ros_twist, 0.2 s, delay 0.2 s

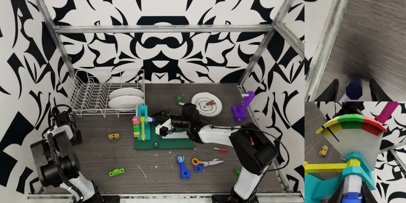R 327 63 193, 19 97 -12, 49 1 87, 26. L 291 487 24, 24 29 -93, 40 -90 -17, 48. Camera -125 73 887, 63 -2 -78, -1 -100 1

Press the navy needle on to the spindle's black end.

right_twist: {linear: {x: 0.000, y: 0.000, z: 0.000}, angular: {x: 0.00, y: 0.00, z: 0.00}}
right_gripper: {position: 0.011}
left_twist: {linear: {x: 0.000, y: 0.000, z: 0.000}, angular: {x: 0.00, y: 0.00, z: 0.00}}
left_gripper: {position: 0.045}
